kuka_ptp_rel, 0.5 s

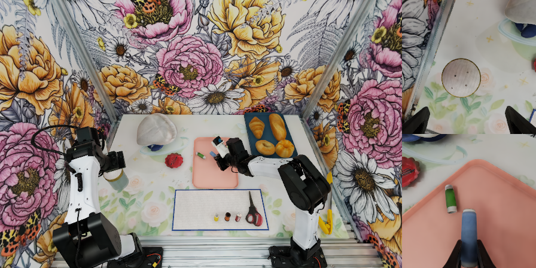R joints 31 113 63 9 -8 -5, 420 -24 54, 57 50 -65, 65 -76 -2, 18. L joints 23 78 73 -61 1 2, 285 420 194, 38 13 -92, 34 -94 0, 92. Camera -131 53 886, 65 0 -76, 0 -100 -1

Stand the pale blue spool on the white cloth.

R: PTP_REL {A1 6.55, A2 -0.29, A3 11.41, A4 -25.87, A5 4.03, A6 16.37}
R: GRIP(15.5)
L: GRIP(93.0)
